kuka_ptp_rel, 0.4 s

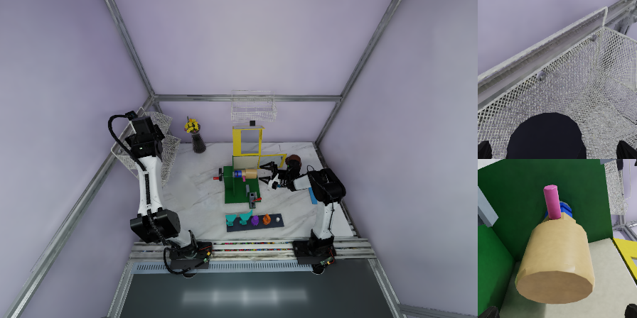R joints 11 118 49 59 -71 -82, 378 -68 125, 14 99 -6, 31 1 95, 84. L joints 18 87 102 -38 -23 -10, 402 501 410, 69 62 -38, 67 -74 1, 88. Camera -126 80 892, 62 -2 -78, -2 -100 1

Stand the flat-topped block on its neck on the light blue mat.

R: PTP_REL {A1 3.62, A2 1.89, A3 0.75, A4 3.94, A5 3.26, A6 -1.04}
R: GRIP(84.5)
L: PTP_REL {A1 -8.22, A2 -5.10, A3 0.13, A4 -7.93, A5 -4.73, A6 -2.82}
L: GRIP(72.6)
